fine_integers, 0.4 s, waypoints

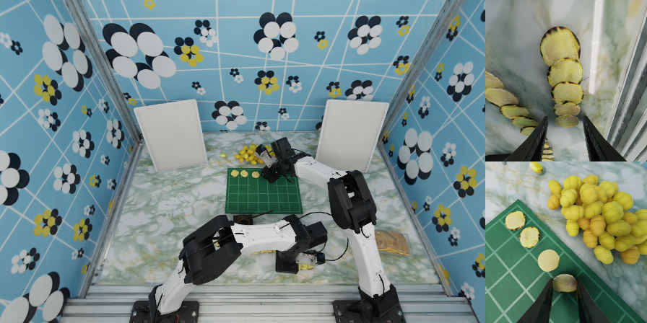R 509 -28 23, 41 39 -82, 69 -73 -1, 32. L 146 -67 14, 0 0 -100, -100 9 0, 49. Camera -114 62 882, 62 1 -78, 0 -100 -1
50853,-2781,2330,-26050,-10316,-8029,3205,14598,-6710,1431,-21149,23173,38,4941

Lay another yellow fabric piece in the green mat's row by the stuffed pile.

51130,-2749,2693,-25996,-10236,-8228,2186,14439,-6449,1170,-21072,23276,213,4992
